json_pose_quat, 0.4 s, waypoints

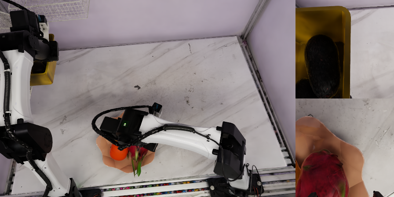R 185 10 142, 25 -23 -94, -54 -84 6, 58. L 488 349 275, 55 10 -83, -1 -99 -13, 3. Camera -40 24 869, 46 -3 -89, -8 -100 -1
{"right": {"position": [0.185, 0.010, 0.142], "rotation": [0.075, 0.946, -0.274, 0.156], "gripper": 0.058}, "left": {"position": [0.488, 0.349, 0.275], "rotation": [0.060, -0.956, 0.022, -0.286], "gripper": 0.003}}

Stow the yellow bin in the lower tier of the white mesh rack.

{"right": {"position": [0.265, -0.050, 0.168], "rotation": [0.070, 0.906, -0.386, 0.160]}, "left": {"position": [0.487, 0.349, 0.275], "gripper": 0.000}}
